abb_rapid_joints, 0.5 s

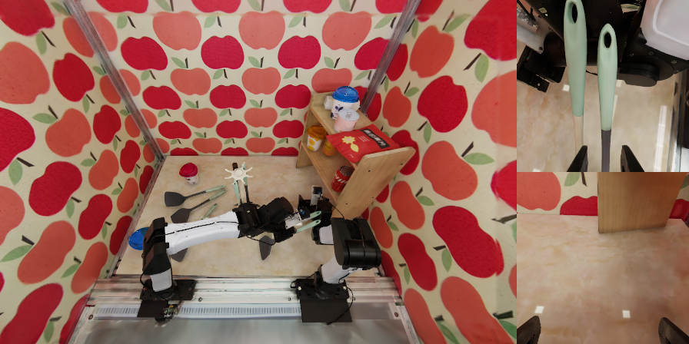R joints -3 91 17 55 -3 -1, 379 -308 98, 95 3 -32, 2 -100 -2, 91. L joints -69 107 95 -35 1 8, 172 -180 216, 22 -65 -73, -97 -23 -8, 27. Camera -129 -48 903, 64 -1 -77, -1 -100 0
T_ROB_R: MoveAbsJ [-2.9,91.1,17.0,55.2,-3.0,-0.6], vmax, fine, tool0;
T_ROB_R: g_MoveTo 91.2;
T_ROB_L: MoveAbsJ [-69.3,106.5,94.8,-35.3,1.0,7.5], vmax, fine, tool0;
T_ROB_L: g_MoveTo 27.2;

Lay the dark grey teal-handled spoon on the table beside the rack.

T_ROB_L: MoveAbsJ [-69.5,107.0,94.4,-33.8,1.3,7.1], vmax, fine, tool0;
T_ROB_L: g_MoveTo 26.2;
